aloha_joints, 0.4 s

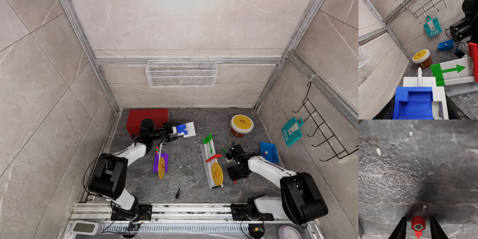R joints 15 77 33 -45 0 0, 181 -257 16, 2 1 -100, 26 -97 0, 33. L joints -15 92 48 34 60 40, 354 59 241, 25 -97 -8, -84 -18 -51, 56. Camera -116 60 901, 64 0 -77, 0 -100 0
[-0.255, 1.605, 0.846, 0.585, 1.051, 0.697, 0.59, 0.266, 1.341, 0.578, -0.779, -0.004, -0.005, 0.35]

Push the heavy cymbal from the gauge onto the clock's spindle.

[-0.255, 1.605, 0.846, 0.585, 1.051, 0.697, 0.17, 0.263, 1.283, 0.658, -0.944, -0.003, -0.007, 0.36]
